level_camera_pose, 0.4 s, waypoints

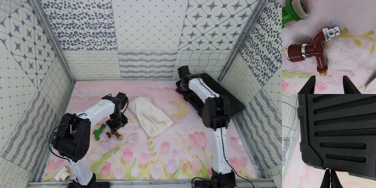R 287 806 708, 14 87 47, 44 37 -82, 0. L -125 812 421, 1 100 1, 77 -1 64, 45. Camera 883, 0 77 64, 100 0 0
R572701427514587547544537418000 L469703355501600501577499564045

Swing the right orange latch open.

R566711421514589543545532417000 L476693361501600505595498530046
